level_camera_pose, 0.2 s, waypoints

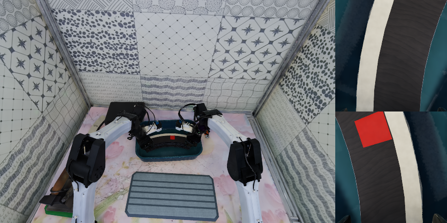R 133 758 516, -36 93 11, 33 2 94, 79. L -89 758 498, 35 93 14, 45 -3 -89, 78. Camera 820, 2 72 69, 100 -2 0
R533690379464593511533502594079 L478689375535593514545497411078

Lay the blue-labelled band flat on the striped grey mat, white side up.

R541675374460590517540500592079 L469676375532593518558496419078
